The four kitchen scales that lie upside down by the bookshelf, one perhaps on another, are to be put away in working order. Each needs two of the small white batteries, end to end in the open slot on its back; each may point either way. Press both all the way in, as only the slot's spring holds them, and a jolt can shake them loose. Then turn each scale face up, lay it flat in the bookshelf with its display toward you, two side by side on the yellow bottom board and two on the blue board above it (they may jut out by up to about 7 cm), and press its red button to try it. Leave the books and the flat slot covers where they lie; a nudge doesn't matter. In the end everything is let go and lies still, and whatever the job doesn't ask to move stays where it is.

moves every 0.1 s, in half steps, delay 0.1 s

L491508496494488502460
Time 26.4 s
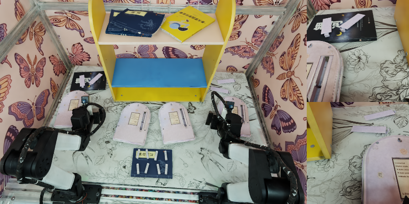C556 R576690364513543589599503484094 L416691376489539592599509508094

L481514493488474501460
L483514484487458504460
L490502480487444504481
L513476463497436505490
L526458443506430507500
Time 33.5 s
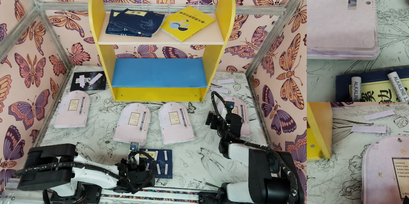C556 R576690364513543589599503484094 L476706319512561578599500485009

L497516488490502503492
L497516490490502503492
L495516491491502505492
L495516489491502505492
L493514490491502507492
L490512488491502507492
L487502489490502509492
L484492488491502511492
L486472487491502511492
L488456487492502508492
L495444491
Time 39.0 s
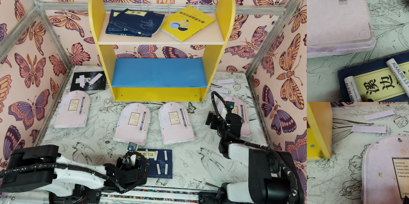C556 R576690364513543589599503484094 L474706317523564573596499471024

L495506495
L495506495
L495506495
L495506495
L495506497
L495506497
L495506497
L495504497
L495506497
L496506499
L496508499
L496510499
L496512499
L496514499
L493514498499500504476
L493514498499500504476
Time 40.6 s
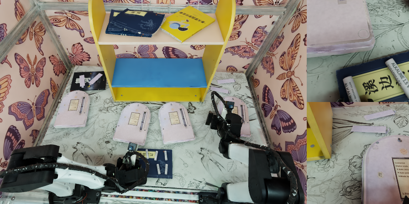C556 R576690364513543589599503484094 L474706317523564573596499471011

L491512496499500504490
L489512497497500505492
L487508497498500507492
L482502497498500509492
L484488494498500509492
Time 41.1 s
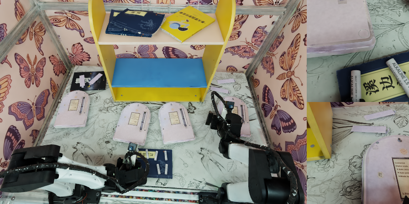C556 R576690364513543589599503484094 L474706317523564573596500470009

L483474492498500509492
L498452494504504505492
L520432497510510499492
L555408510525520493492
L585386520539530489492
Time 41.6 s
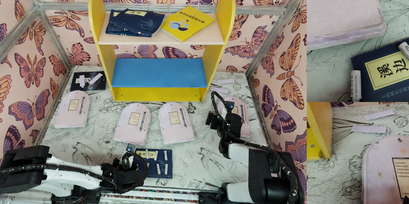C556 R576690364513543589599503484094 L470704314520568570593511464009

L593384544546528502492
L596380569553524510492
L587394604536506519492
L570414632522490525492
L551436652489472511492
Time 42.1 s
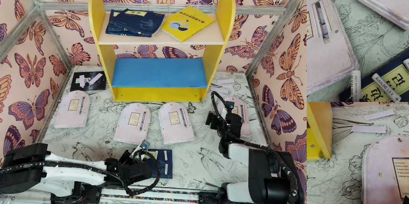C556 R576690364513543589599503484094 L482694325518563576582532453009

L535460654462462498492
L516472645445458474492
L508480633439456459492
L501486606452460453492
L504488590467464455492
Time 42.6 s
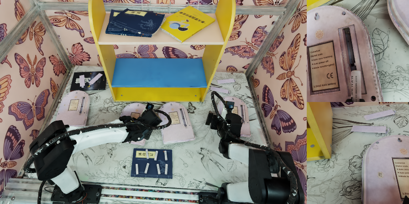C556 R576690364513543589599503484094 L480693354503585552595515471009

L511490561486476466492
L520486548502484477492
L525478539514490482492
L526472541518492484492
L527472538519492486492
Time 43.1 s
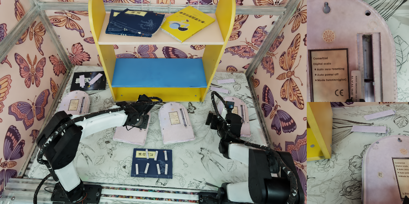C556 R576690364513543589599503484094 L477697358504591541598505479009

L525470539519492486492
L525472539519492486492
L526472541519492486492
L525472539519494486492
L525472539519494486492
L525472537517494487492
L521472531516494489492
L516474527512496492492
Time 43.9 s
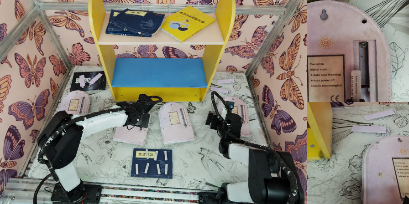C556 R576690364513543589599503484094 L479696360507590544598502481009

L510478520511496495492
L504486513508498498492
L500492506
L497496503
L498496501
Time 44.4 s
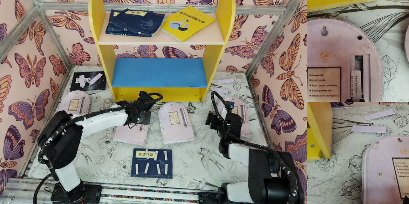C556 R576690364513543589599503484094 L481694362508587548598500482009

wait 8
L499500498
L499502498
L501508496
L500514494
L499522490
L498530486
L497536482
L497538482
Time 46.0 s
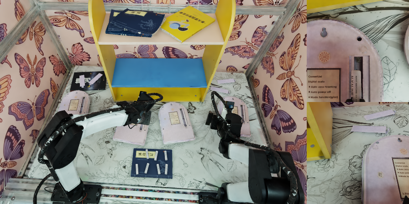C556 R576690364513543589599503484094 L481695362509587549598500482009

L501532489498500501492
L503528495
L502526499
L501528504
L500530506
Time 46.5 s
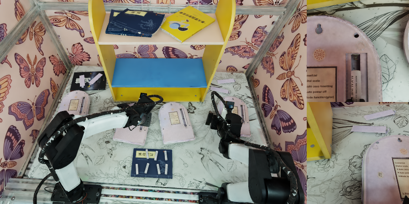C556 R576690364513543589599503484094 L482696362510587549598500482009

L499528511
L503522510
L503516510
L502514508498500501514
L502514506498502501510
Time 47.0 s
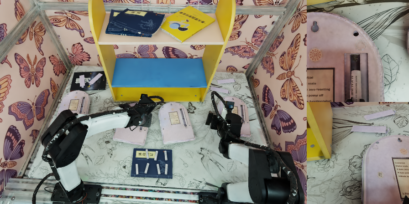C556 R576690364513543589599503484094 L482698362509587548598500482010

L501514502496502501508
L499514496
L498504492
L499494490495502504500
L498478484495498504500
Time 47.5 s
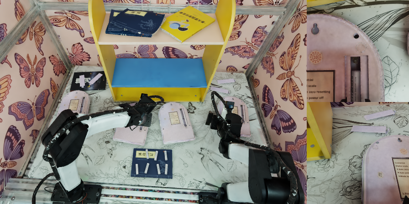C556 R576690364513543589599503484094 L482698363508587548598501482019

L497462480495496504500
L492454463497482503500
L487448446499470504500
L496450410504458505514
L499456386508450508514
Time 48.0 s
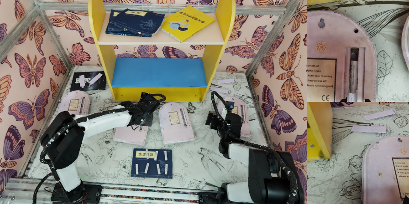C556 R576690364513543589599503484094 L484691357503588548599502490024

L499472357517448510509
L493482342524446510500
L483492336531452506500
L478496340537456500500
L472506362539466497500
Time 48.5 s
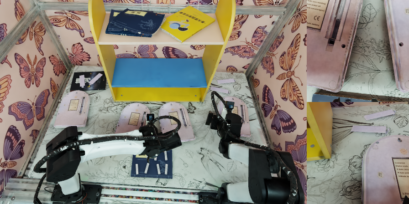C556 R576690364513543589599503484094 L492687323494581558600501509033

L465520381537476500500
L459532420533484505500
L456538448530492510500
L456534485523494514500
L458530506515498517500
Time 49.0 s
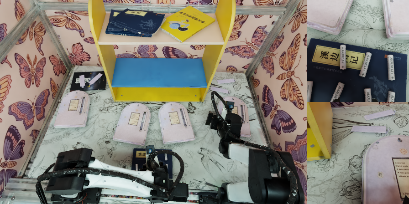C556 R576690364513543589599503484094 L494691304496572569599493513033

L459522516511498518500
L461518515509498518500
L464514514509498518500
L464512512507498519500
L464512512507498519500
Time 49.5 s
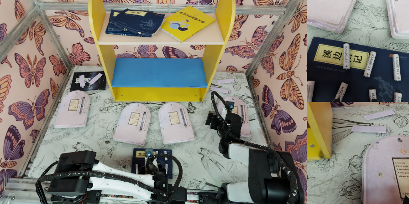C556 R576690364513543589599503484094 L493693304495570571599493513033

L464512512507498517500
L464512512507498517500
L467510509507500517500
L477506506504500513500
L487500504502500508500
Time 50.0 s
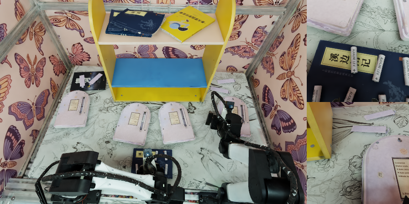C556 R576690364513543589599503484094 L489694305491568573599499514033

L494498502
hold
hold
hold
hold
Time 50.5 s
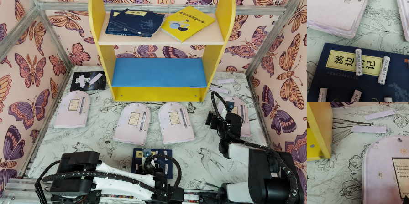C556 R576690364513543589599503484094 L488694305489568573599500514033

L503504503
L506506507501502498500
L509512516
L511518524503502495500
L514524536503502495500
L513530540505502495500
L515534539505502496500
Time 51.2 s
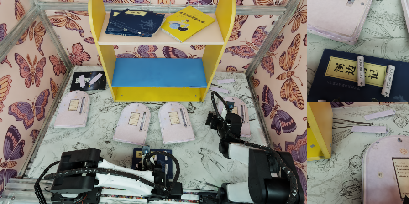C556 R576690364513543589599503484094 L487697311488566574599500516033

L516536535505504495500
L516534527503504495500
L514532521503504495500
L514528515501504496500
L513526511
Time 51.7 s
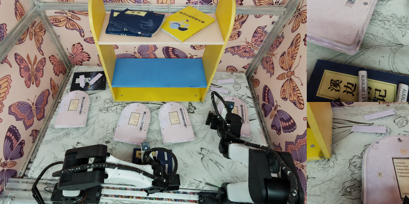C556 R576690364513543589599503484094 L486704316486565575599501517033

L512518507
L512512505501502496500
L513508503
L513506501
L512506499
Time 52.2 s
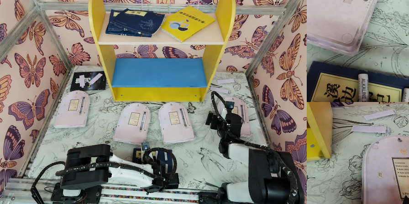C556 R576690364513543589599503484094 L486706317487564576599501516033

L512506499
L512506499
L510506499
L510506497
L507506496
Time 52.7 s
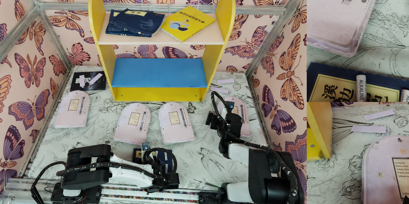C556 R576690364513543589599503484094 L487706318488564576599500516033

L505506496
L503506497
L503506495
L503506495
L501504496
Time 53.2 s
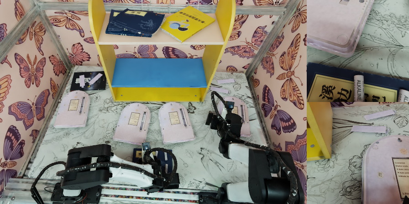C556 R576690364513543589599503484094 L487706318488564576599500516033

L501504496
L501504496
L501504496
L501504496
L501504498
L501504498
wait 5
L499502498498500501467
L499502498498500501467
L498502499498500501486
L498502499500500500492
L498502499500500500492
